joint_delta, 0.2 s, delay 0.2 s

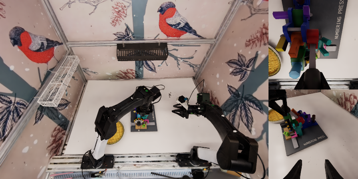R joints -9 72 48 -39 -55 -59, 282 -209 181, 37 77 -52, 90 -44 -1, 37. L joints -51 116 111 -82 -3 -49, 260 3 162, 6 0 -100, -2 -100 0, 21. Camera -119 63 883, 64 0 -77, -2 -100 -1

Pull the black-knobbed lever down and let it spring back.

R500500500500500500499 L492510463480542488496
